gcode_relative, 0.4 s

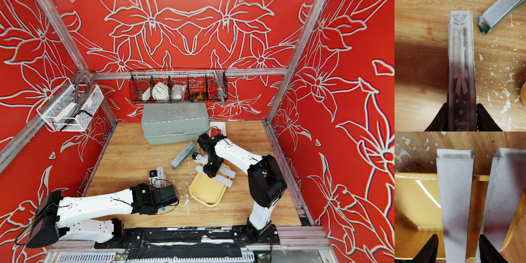R 265 -133 101, 2 0 -100, 86 -52 1, 49. L 162 123 109, 56 6 -82, 15 -99 3, 32. Camera -134 -63 859, 67 0 -74, -3 -100 -3

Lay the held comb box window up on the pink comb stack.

T1 G91 G1 X0.6 Y-0.5 Z0.5 A0.1 B-0.1 C-0.5 S48.9
T2 G91 G1 X0.4 Y-1.5 Z0.9 A-0.4 B-0.4 C0.1 S25.2
